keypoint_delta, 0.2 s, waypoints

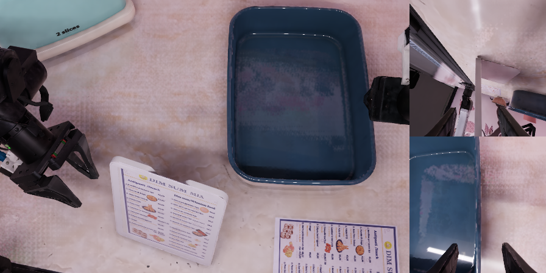R 297 684 343, -11 87 48, 99 14 -3, 48. L -188 698 202, 56 71 -43, 32 29 90, 48. Camera 808, 0 93 38, 100 0 0

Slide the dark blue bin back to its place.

done
